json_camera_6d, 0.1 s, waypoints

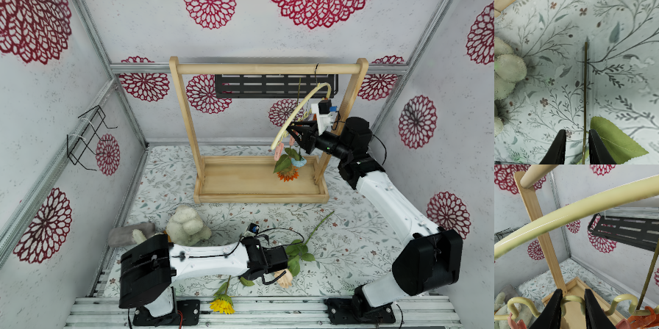R 139 -114 726, -81 -44 38, 58 -50 65, 23. L -34 309 789, -24 22 95, 90 41 13, 24. Camera 891, 0 -64 -77
{"right": {"position": [0.139, -0.114, 0.726], "rotation": [0.091, -0.745, -0.661, 0.575, -0.503, 0.645], "gripper": 0.023}, "left": {"position": [-0.034, 0.309, 0.789], "rotation": [0.357, -0.887, 0.292, 0.904, 0.407, 0.132], "gripper": 0.024}}

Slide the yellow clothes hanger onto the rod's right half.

{"right": {"position": [0.138, -0.114, 0.726], "rotation": [0.084, -0.739, -0.668, 0.586, -0.506, 0.633], "gripper": 0.000}, "left": {"position": [-0.034, 0.309, 0.789], "rotation": [0.357, -0.889, 0.289, 0.906, 0.404, 0.126], "gripper": 0.023}}
